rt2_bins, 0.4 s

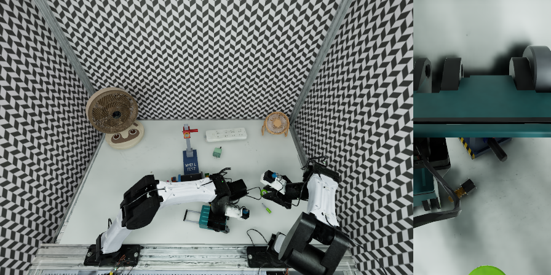R 193 -281 162, 25 66 -71, 93 -36 -1, 29. L 134 -101 48, -11 -4 -99, -98 18 10, 92. Camera -114 -60 871, 64 1 -77, 1 -100 -1

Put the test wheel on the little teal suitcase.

0 128 128 128 128 128 128 211 128 128 128 128 127 128 0
